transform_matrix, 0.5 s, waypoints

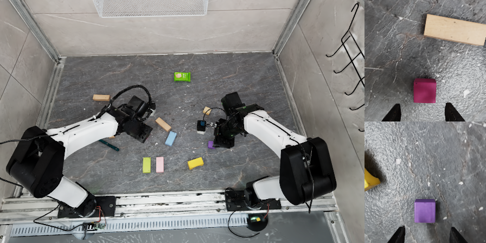R 227 -187 57, 5 32 -94, 98 -18 -1, 48. L 277 111 49, 26 -14 -95, -56 -83 -3, 47. Camera -108 -29 862, 47 -3 -88, -4 -100 1
right matrix: 0.175 0.983 0.046 0.227 0.929 -0.181 0.324 -0.187 0.327 -0.014 -0.945 0.057; gripper: 0.048
left matrix: 0.783 -0.564 0.260 0.277 -0.547 -0.825 -0.143 0.111 0.295 -0.030 -0.955 0.049; gripper: 0.047

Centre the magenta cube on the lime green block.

right matrix: 0.175 0.983 0.046 0.227 0.929 -0.181 0.324 -0.187 0.327 -0.015 -0.945 0.057
left matrix: 0.763 -0.589 0.266 0.281 -0.558 -0.808 -0.187 0.106 0.325 -0.006 -0.946 0.053; gripper: 0.048
